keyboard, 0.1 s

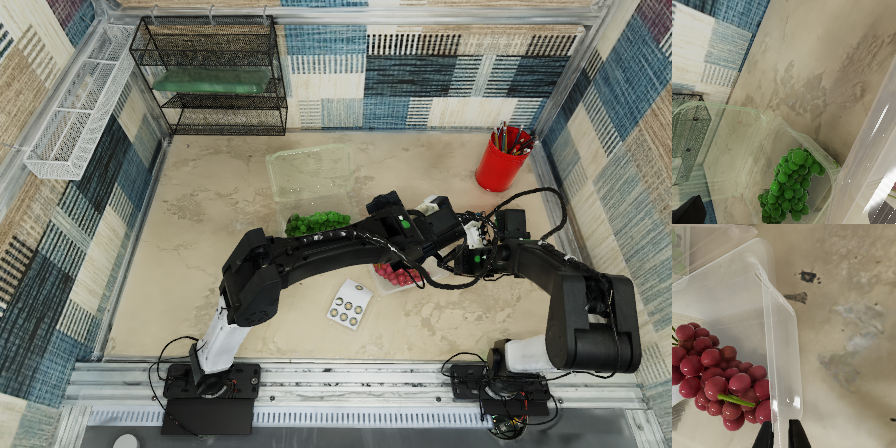R 247 871 444, -60 73 31, 80 58 17, 9. L 103 727 484, -9 59 80, 47 73 -49, 90. Camera 925, -1 84 54, 100 1 0

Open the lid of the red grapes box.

R> d1 x9 L> w6
